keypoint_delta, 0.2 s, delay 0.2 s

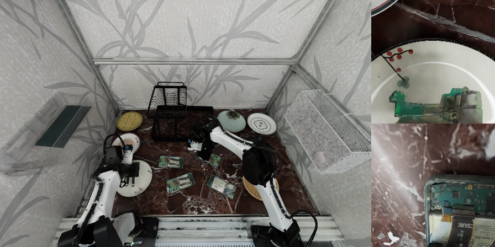R 108 774 377, -5 99 -13, 44 14 89, 0. L -276 721 294, -1 91 43, 100 0 2, 60. Camera 795, 0 77 64, 100 0 0

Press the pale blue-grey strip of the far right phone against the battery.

R500470501500500498500500498 L500500500494500500506500500
